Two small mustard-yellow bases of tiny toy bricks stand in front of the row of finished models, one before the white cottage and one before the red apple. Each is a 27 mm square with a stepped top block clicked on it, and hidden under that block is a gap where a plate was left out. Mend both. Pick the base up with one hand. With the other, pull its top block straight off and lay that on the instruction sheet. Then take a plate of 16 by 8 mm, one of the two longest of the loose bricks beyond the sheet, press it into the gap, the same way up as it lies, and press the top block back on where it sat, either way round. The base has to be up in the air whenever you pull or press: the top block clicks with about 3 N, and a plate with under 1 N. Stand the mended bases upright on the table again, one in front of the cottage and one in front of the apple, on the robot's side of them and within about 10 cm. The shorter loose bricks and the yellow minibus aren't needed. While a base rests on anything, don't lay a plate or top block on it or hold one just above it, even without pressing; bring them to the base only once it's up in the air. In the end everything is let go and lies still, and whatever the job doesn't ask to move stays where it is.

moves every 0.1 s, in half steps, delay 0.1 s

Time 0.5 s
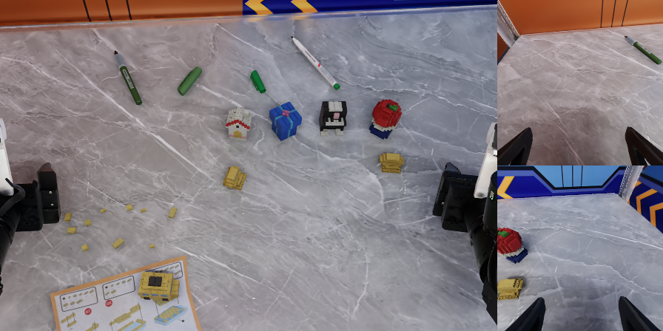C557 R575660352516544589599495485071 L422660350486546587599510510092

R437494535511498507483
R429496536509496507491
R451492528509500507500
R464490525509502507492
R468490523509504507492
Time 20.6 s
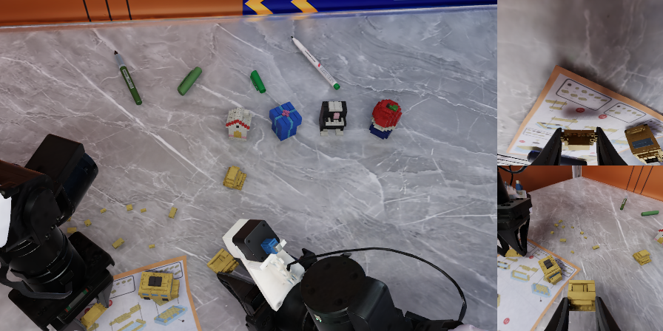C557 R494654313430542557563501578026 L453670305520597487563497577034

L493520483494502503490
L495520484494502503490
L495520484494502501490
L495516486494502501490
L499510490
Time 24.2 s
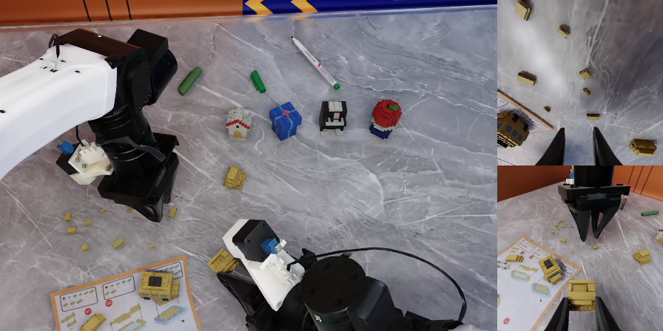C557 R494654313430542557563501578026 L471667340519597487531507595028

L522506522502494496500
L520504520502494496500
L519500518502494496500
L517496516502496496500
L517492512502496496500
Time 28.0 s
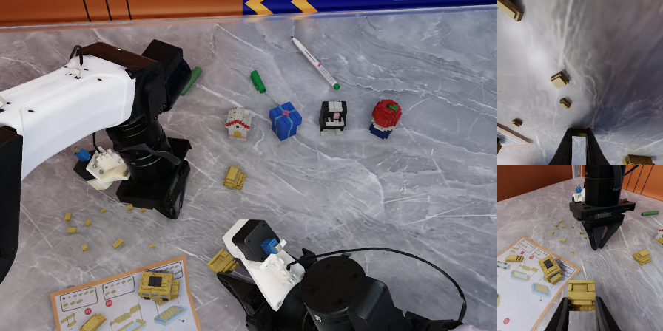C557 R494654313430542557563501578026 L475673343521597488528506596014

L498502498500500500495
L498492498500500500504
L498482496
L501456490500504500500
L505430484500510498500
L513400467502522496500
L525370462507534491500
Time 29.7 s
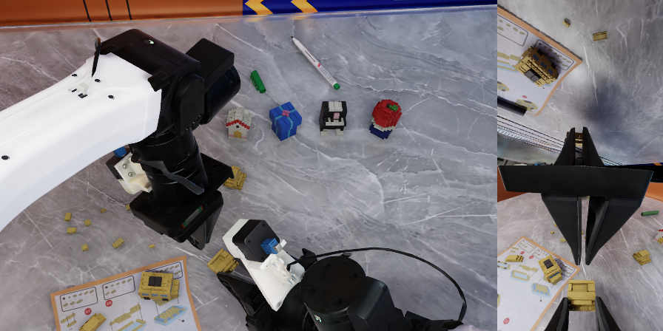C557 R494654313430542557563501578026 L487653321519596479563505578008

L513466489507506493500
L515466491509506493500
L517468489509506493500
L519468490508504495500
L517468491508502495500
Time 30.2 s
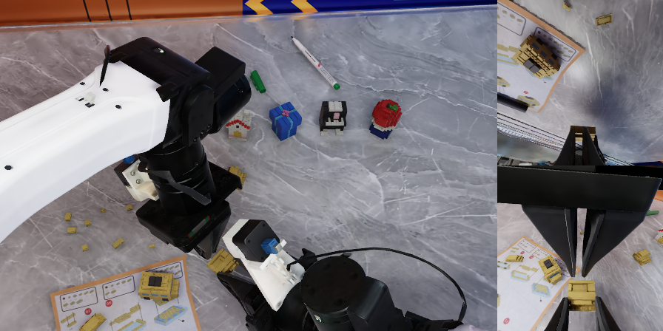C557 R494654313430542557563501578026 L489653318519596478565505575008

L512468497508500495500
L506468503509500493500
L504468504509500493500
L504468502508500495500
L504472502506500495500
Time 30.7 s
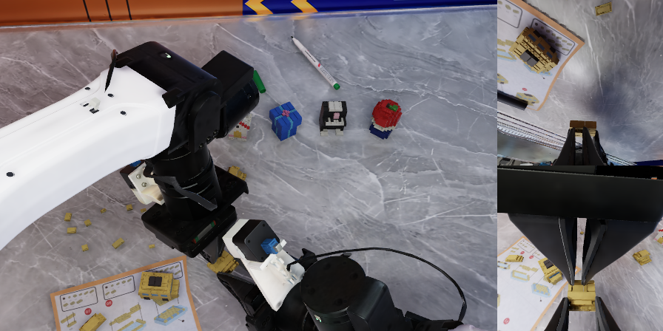C557 R494654313430542557563501578026 L490652317519596479566503575008

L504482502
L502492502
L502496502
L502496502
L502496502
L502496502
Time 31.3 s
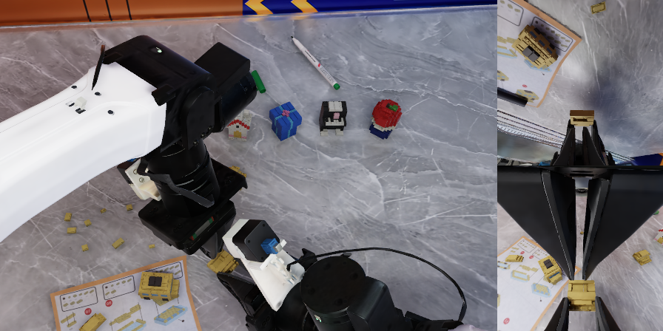C557 R494654313430542557563501578026 L490649317521596481566501575008

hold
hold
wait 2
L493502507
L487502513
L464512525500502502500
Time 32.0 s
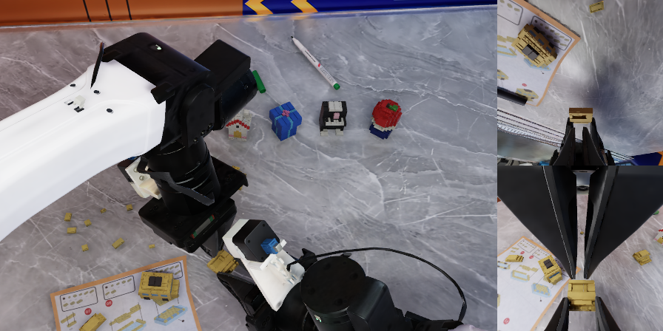C557 R494654313430542557563501578026 L490648317521596481566500575008

L441522533500504504500
L420536537499506506510
L413548531497510510510
L418556521497512512506
L420562519497514512507
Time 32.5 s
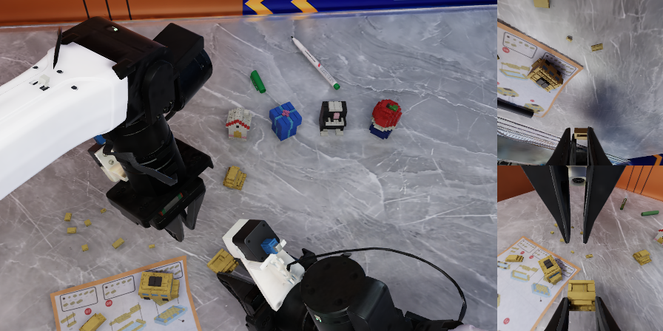C557 R494654313430542557563501578026 L480650324521596482565500576017

L420568519497514512506
L420570519497512512500
L430570518497512512500
L440568515497512510500
L453562510497510508500
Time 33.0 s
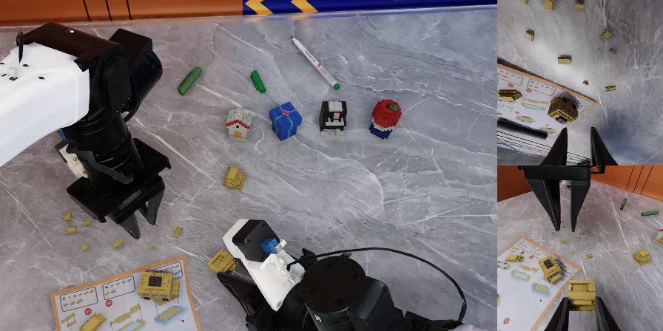C557 R494654313430542557563501578026 L467657328518597481568502574023

L459556506497508508500
L463550505495508508500
L468546501495506508500
L470546499495506508500
L470544497495504508500
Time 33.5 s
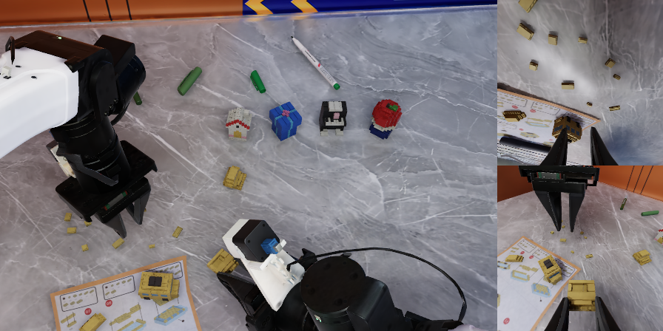C557 R494654313430542557563501578026 L463662330517597482570502572023

L472544498493504507500
L470546497493504507500
L472544496493504507500
L477540492493504507500
L481534490494504505500
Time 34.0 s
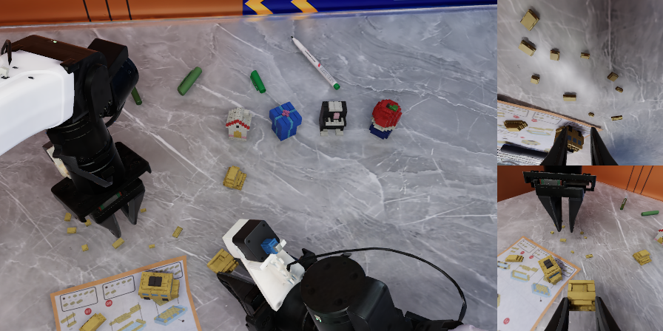C557 R494654313430542557563501578026 L460664332516597482570502571023

L481532490494502505500
L481532488493502507500
L481532488493502507500
L485528491494502505500
L490516497
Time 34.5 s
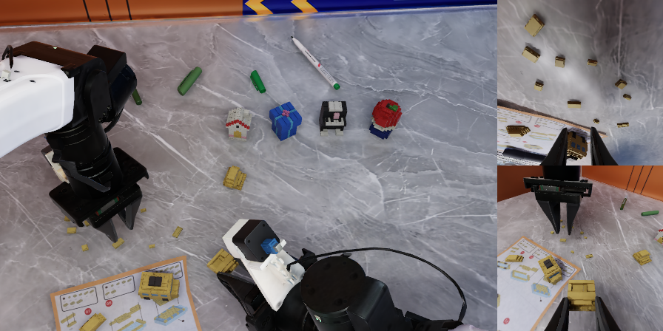C557 R494654313430542557563501578026 L459667331514597480571504571023

L496506500
hold
hold
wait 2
L498508498
L496514500
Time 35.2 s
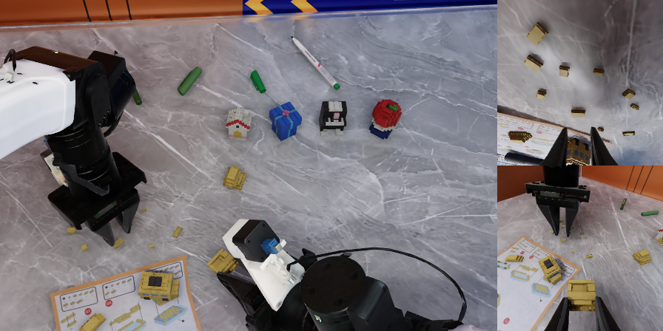C557 R494654313430542557563501578026 L458668331513597479571505570023

L498514500
L498514504
L498518504
L496522504
L496520504
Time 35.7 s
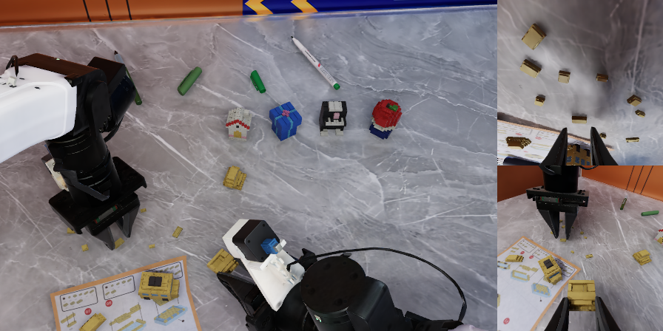C557 R494654313430542557563501578026 L458671330513597479571505570023

L498518504
L498516504
L498512504
L500508502
L500504502
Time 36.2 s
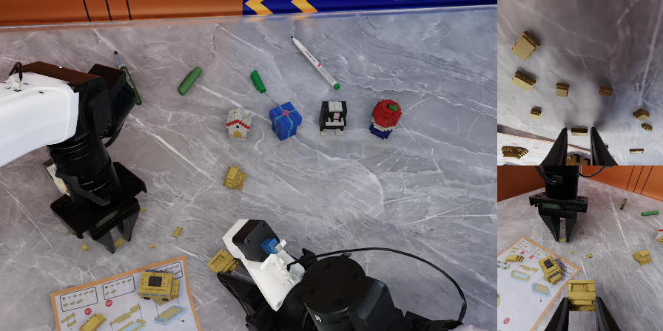C557 R494654313430542557563501578026 L457673330513597479571505570023

L498504502
L498504502
L498504502
L498504502
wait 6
L500504500
L502506498
L502506498
L500506496
L501506494
L501506494
L501506494
L501506494
L501506494
L501506494
L501506494
L500506496
L500506496
L501506494
L501506494
L500504496498502502493
L498504498498502502493
L496504498498502502491
L496504498498502502495
L494504495
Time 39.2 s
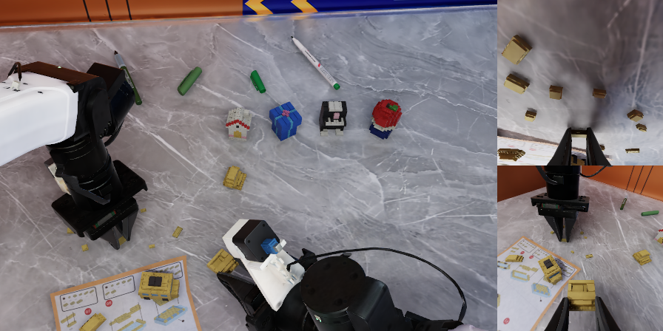C557 R494654313430542557563501578026 L458674331515597480571504570015

L494504495
L494504495
L494504495498500504495
L494504495498500504504
L494504495
L494504495
L494502495
L494502495
L494502495
L494504495
L494504495
L494502495
L494504495
L494504495
L494504495
L494504495
L494504495
L494502495
L494502495
L494502495
L494492495
L494482495
L505456492
L515430491498498502500
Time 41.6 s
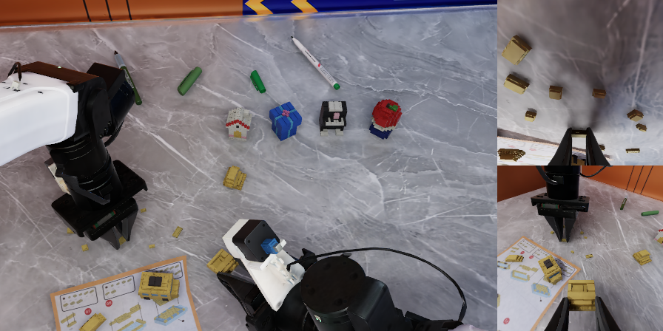C557 R494654313430542557563501578026 L457674331514597480571504570014

L543398488500496496500
L567374488503494490500
L596368476503492488500
L611366466505490484500
L585390469505488484500
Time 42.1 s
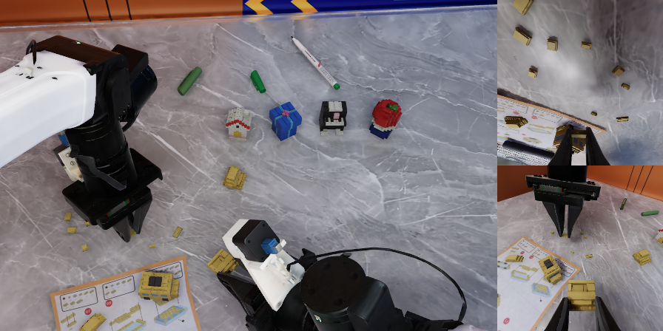C557 R494654313430542557563501578026 L465664329511597477571508570014

L579408467503486484500
L575422468503486486500
L579424473505488484500
L570428478507490485500
L562434477505492484500
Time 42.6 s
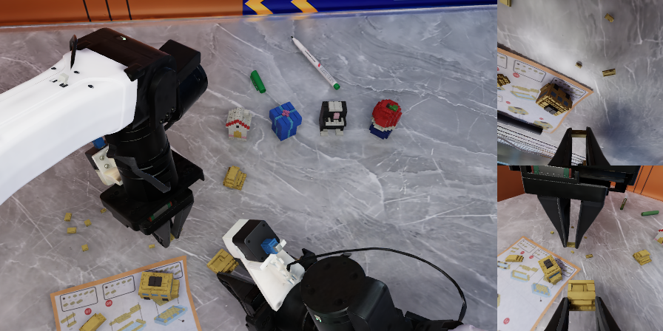C557 R494654313430542557563501578026 L477657324513596477569508572014

L554436481505490484500
L552438480507492485500
L552438480507494485500
L550438482510494483500
L543438488510494483500
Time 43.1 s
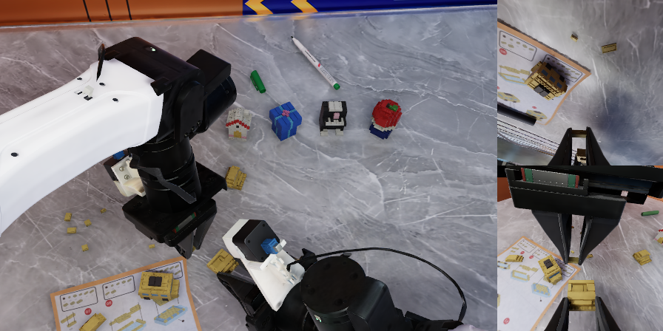C557 R494654313430542557563501578026 L483657320513596476568509573014

L541438490510494483500
L539440487510496483500
L539440485510496483500
L537440485510498483500
L531440487508498483500
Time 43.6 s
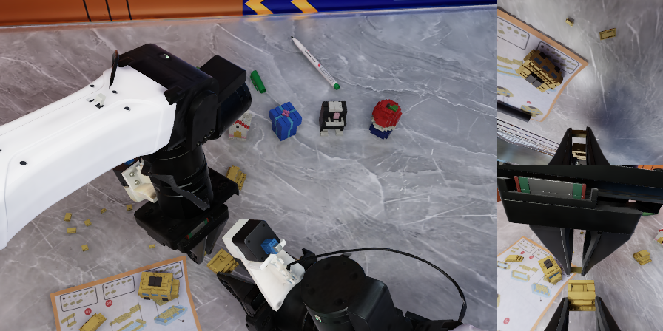C557 R494654313430542557563501578026 L487656319514596477567508574014

L527442490508498483500
L523442492508496483500
L523442492507496485500
L523444490505498484500
L521450492505498486500
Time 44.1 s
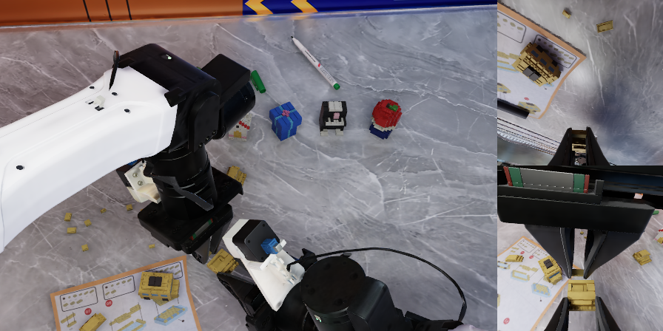C557 R494654313430542557563501578026 L488654318516596479566506575014

L514462495503500490500
L508478499503500494500
L504490500
hold
hold
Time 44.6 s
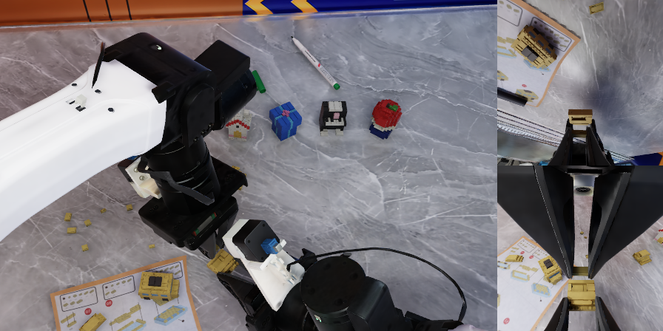C557 R494654313430542557563501578026 L490649317521596480566501575014

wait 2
L502502500500500498500
L502502498
L505506494498498496500
L507510493498496496500
L507516493
L503524492
L501526494
L498524496
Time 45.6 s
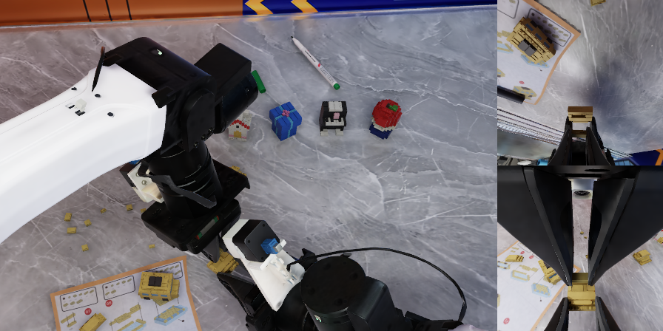C557 R494654313430542557563501578026 L491649316523595480565500576014

L498520496
L498516496
L498514496
L496514496
L497514494
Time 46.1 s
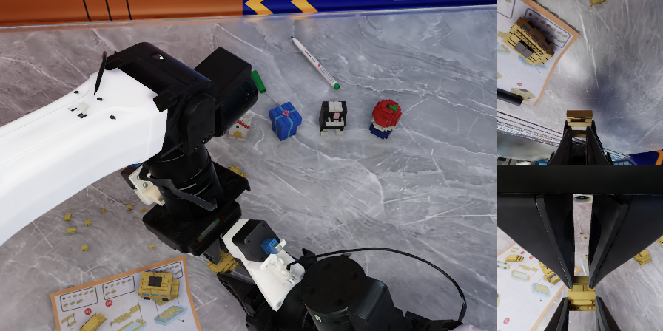C557 R494654313430542557563500578026 L492651316524595481565500576014

L496512496
L498506498
hold
hold
hold
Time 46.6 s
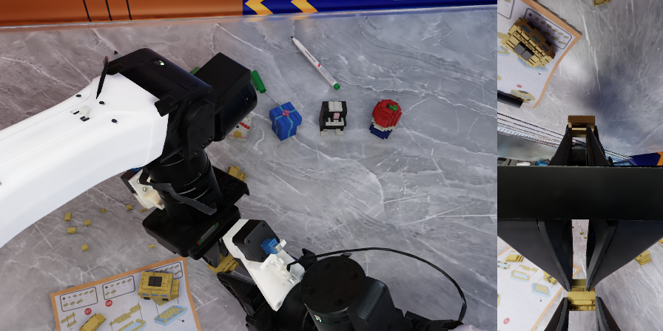C557 R494654313430542557563500578026 L491652316523595480565500576014

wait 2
L500502500
L500504500
L500510500
L502514500
L504516500
L504518498
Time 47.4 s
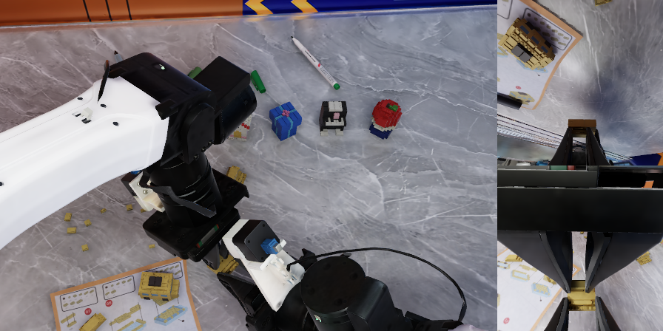C557 R494654313430543557563500578026 L491653316524595480565500576014

L502518498
R498496502 L502516500
R496492502 L500512500
R496492504 L500510500
R496492502 L500508500
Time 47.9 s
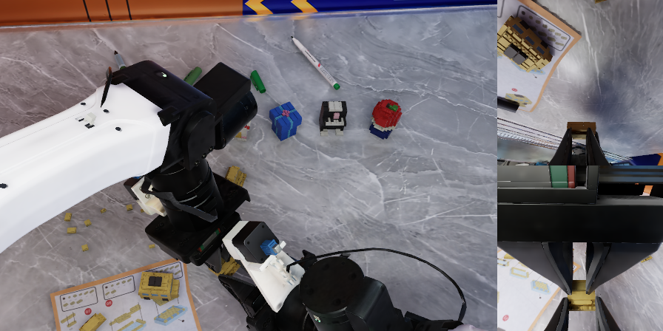C557 R494655313430544557563500578026 L492655316524595480565499576014

R496492502 L498508500
R498492502 L498508498
R498492502 L498508498
R498494502 L498508498
R498492502 L498506498
R498492502 L498506500
R498492504 L498506500
R498492502 L500506500
R498492502 L500506500
R498492504 L500506500
R496492504 L498504500
R498492502 L498504500
R498492504 L500504500
R498492502 L500504500
R498492502 L500504500
R496492502 L500504500
R498492502 L500502500500500500508
R498492502 L498500502
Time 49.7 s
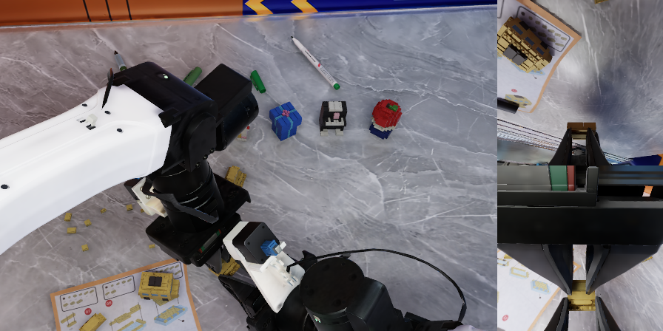C557 R495655313430544557563500578026 L492655316524595481565499576014

R498492502 L498494502498500500514
R498492502 L496490502498500500505
R496492502 L498484504
R496494502 L499480508
R498494502 L487472509
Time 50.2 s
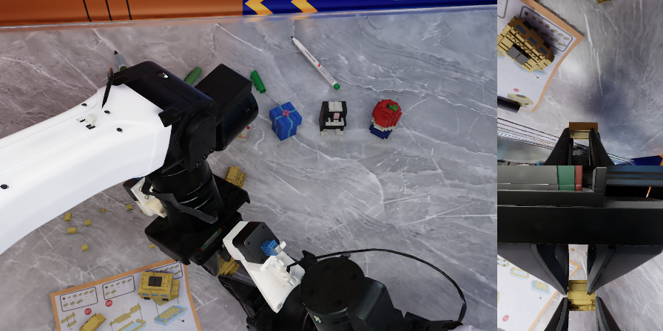C557 R494655313430543557563500578026 L492655315523595480565500576020

L479466512
L452468502502500500513
R500504498 L424470493502500500513
R502506498 L424472493506500503508
R504508498 L417480487508500503512
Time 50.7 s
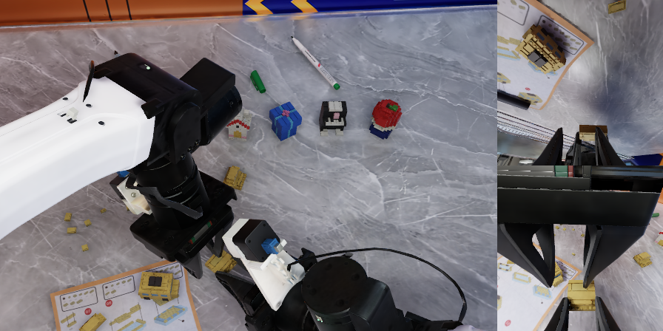C557 R493653313428540557563501578026 L486653315523595478564502577032

R506514499497500494490 L422488479510504501512
R510528495493500489490 L416490471510504499506
R513532493493500489490 L441482491514504497500
R511532493493500489490 L446490495516504495500
R511528493493500491490 L444506493516504497500
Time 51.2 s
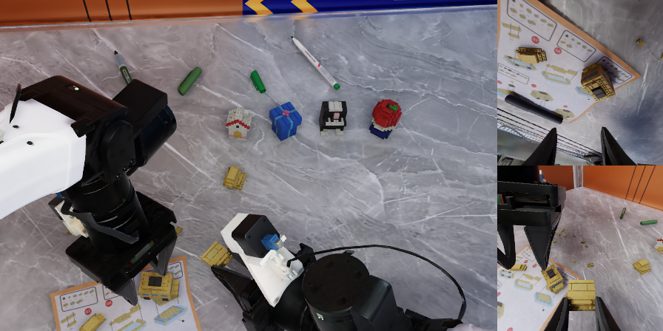C557 R493651314427538558563501578026 L471655308519596477563506577043

R509526493495500492490 L431518484514502497500
R508520495495500494490 L448506497514502497500
R506514497 L459506506516504495500
R506510499 L467510509516506495500
R502506496 L466514503514504495500
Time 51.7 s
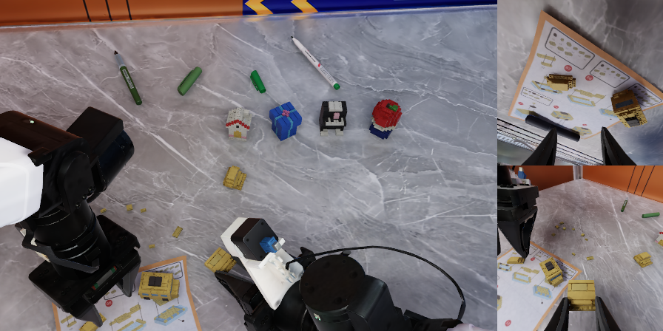C557 R493654313429542557563501578026 L460662304517596478563506577043

R502504498 L469508505514504495500
L477502510516504495500
L483498513514504495500
L487496513514502495500
L489496515512502497500
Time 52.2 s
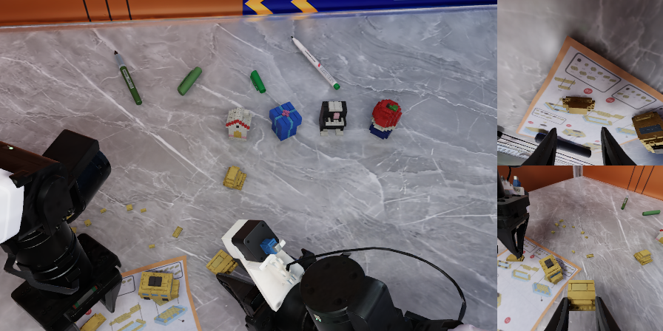C557 R494654313429543556563501578026 L455667301517596479564505577043

L489496513512502497500
L489496513512502497500
L489498513510500497500
L491494513510500497500
L495488516510500495500
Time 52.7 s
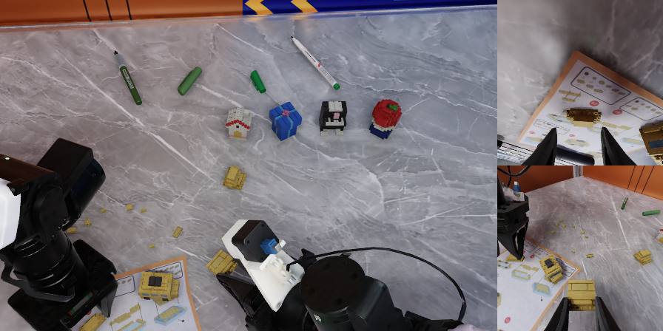C557 R494654313429543556563501578026 L453670301517597480564505577043

L497486514510502497500
L497484514510502497500
L497484512508502497500
L497484512508502497500
L497484510508500497500
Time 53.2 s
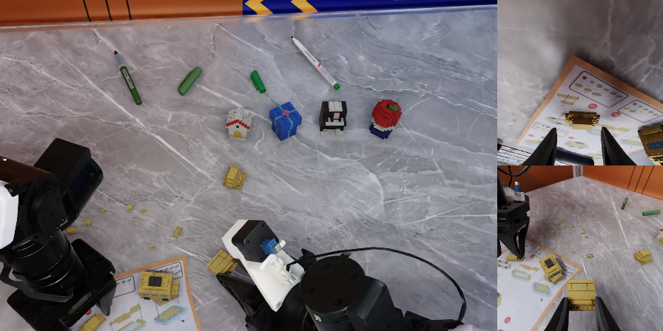C557 R494654313429543556563501578026 L453670301517597481564503577043

L499488508506500499500
L499494506
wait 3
L500508502
L500516502500502500500
L500516502
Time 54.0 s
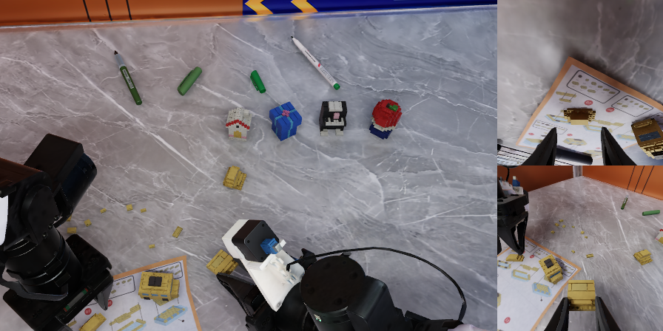C557 R494654313429543557563501578026 L453668303518597485565500576043

L500522500
L498528496
L497532494
L497530494
L498528496
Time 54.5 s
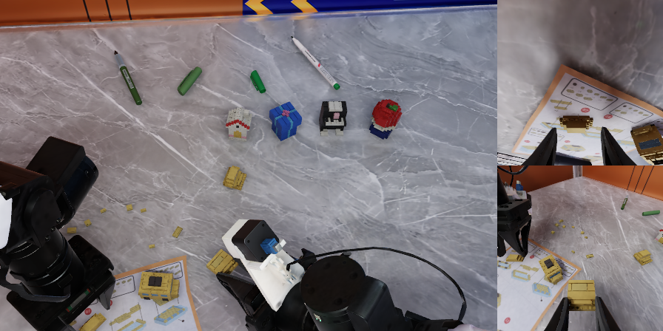C557 R494654313429542557563501578026 L453670303518597485565499576044

L498526496
L498522496
L499518494
L499514494
L499514492
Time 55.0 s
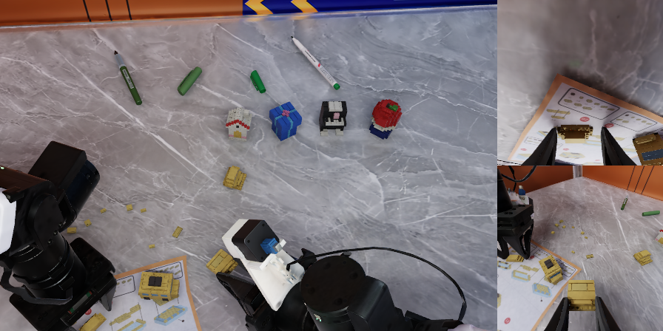C557 R494654313429542557563501578026 L453672304518597486565499576044

L497514492
L497512492
L499510492
L498506496
L500504496
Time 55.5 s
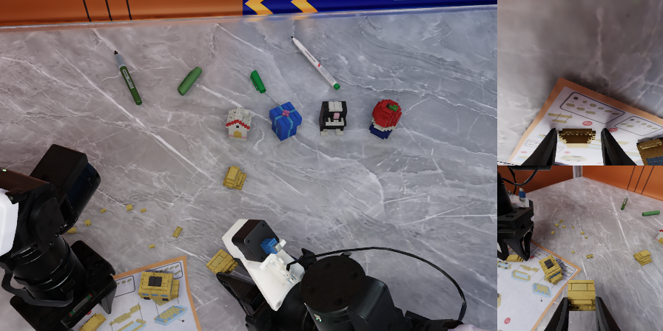C557 R494654313429542557563501578026 L453674303518597485565500576044

L500504496
L500504496
L500504496
L498504496
L498504496
L498504496
L498504496
L498504496
L498504496498502500476
L498504496498502500476
L496504496498502502487
L496504496498502502487
L496504496498502502487
L496494496
L496484496
L506460501
L513434507
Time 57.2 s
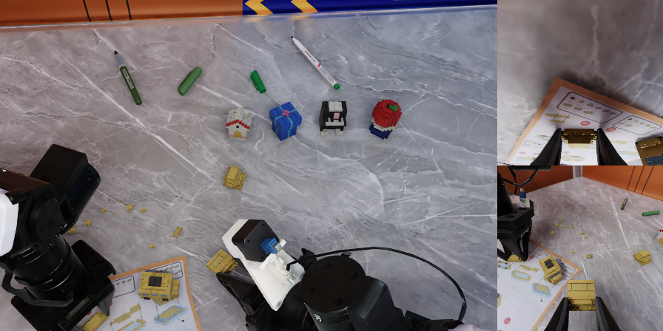C557 R494654313429542557563501578026 L453673303519597485565499576034

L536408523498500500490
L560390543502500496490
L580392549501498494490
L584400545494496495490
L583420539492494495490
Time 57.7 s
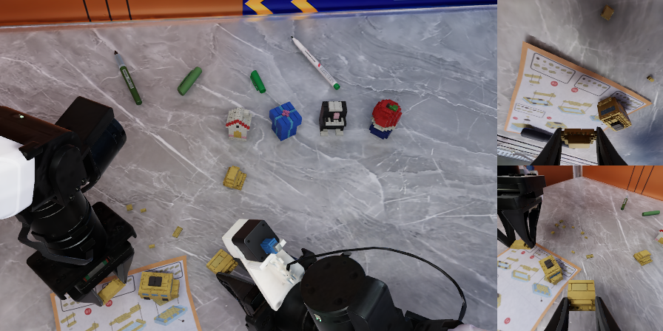C557 R494654313429542557563501578026 L461660310518597485568499573034

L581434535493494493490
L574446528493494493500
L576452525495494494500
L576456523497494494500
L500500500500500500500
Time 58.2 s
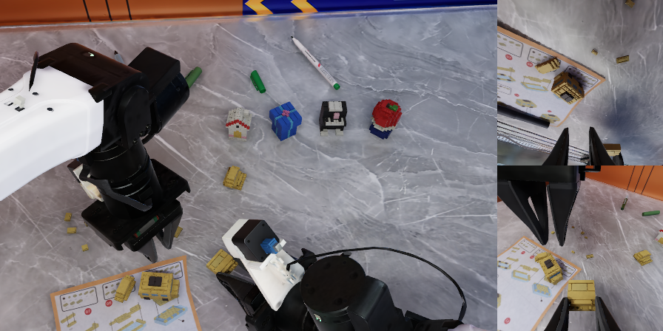C557 R494654313429542557563501578026 L475653319518597481568502573020

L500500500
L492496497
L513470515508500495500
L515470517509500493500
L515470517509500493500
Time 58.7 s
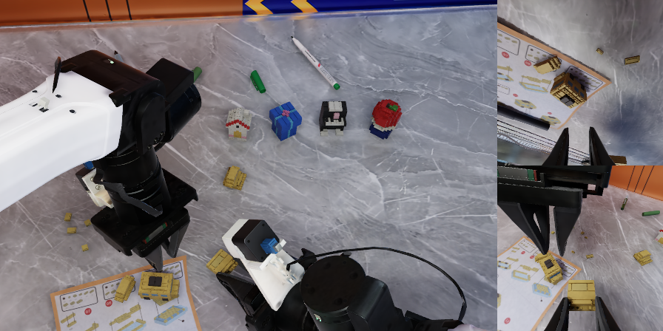C557 R494654313429542557563501578026 L475657317515596477568507573020

L509474515509494493500
L491484511510482495500
L466502501510464497500
L439520489510446499500
L431522484512436499500
L444518493516436497500
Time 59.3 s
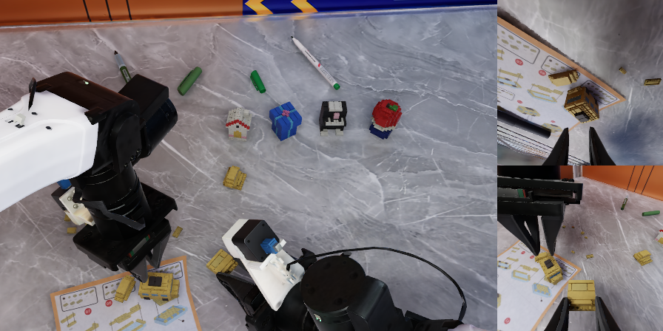C557 R494654313429542557563501578026 L468661314517596480556508583020

L468508503516450495500
L489496515515468493500
L502488522513482493500
L504484518510488495500
L503482512508492497500
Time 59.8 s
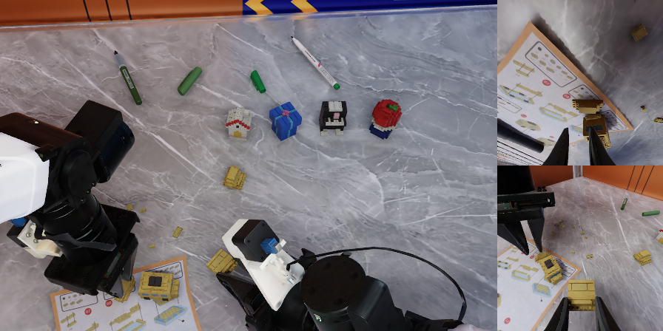C557 R494654313429542557563501578026 L462665312520597488536504593020

L503482508506492497500
L501482506506494497500
L502484504506496497500
L500488504
L500496500
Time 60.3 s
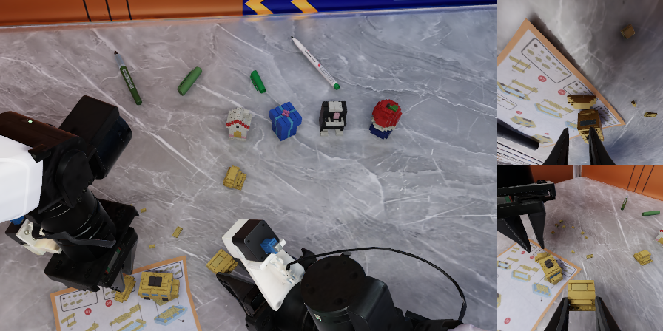C557 R494654313429542557563501578026 L462663314522597492534501594020

hold
hold
hold
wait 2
L500508500500500500506
L500516502500500500506
